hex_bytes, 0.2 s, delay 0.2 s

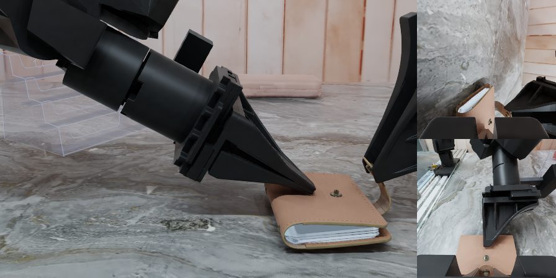R 133 141 396, -91 40 -4, -3 4 100, 18. L 70 155 396, 88 48 3, 48 -88 -1, 0. Camera 187, 0 29 96, 100 0 0

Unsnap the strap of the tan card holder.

8008008007F67F680689B8058017FF7EC7FF7FFFFF
